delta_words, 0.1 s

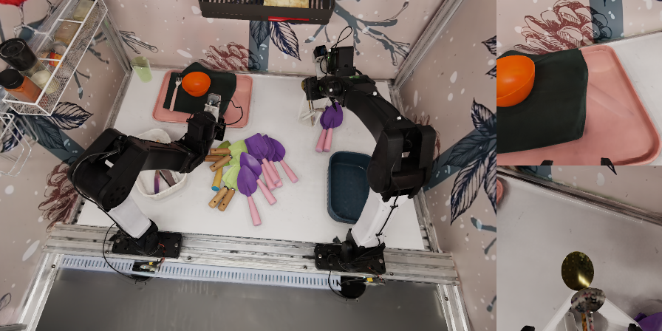R 228 661 636, -14 71 69, 97 -5 25, 55. L -104 713 556, 17 35 92, 96 14 -23, 26. Camera 843, 1 89 45, 100 -1 0

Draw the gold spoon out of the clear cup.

R left 5 down 5 away 16 tipnear 1 ccw 4 tipright 2 open 1 L right 18 up 12 near 21 tipaway 6 ccw 2 open 1
